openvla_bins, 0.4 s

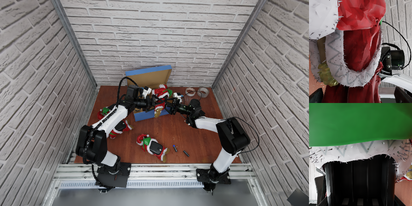R 64 3 808, -95 -29 10, -8 56 83, 67. L 22 9 781, 91 6 40, 39 -38 -84, 92. Camera 886, 4 -61 -79

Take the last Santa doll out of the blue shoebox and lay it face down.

128 128 128 129 128 128 71 112 126 122 128 128 127 253
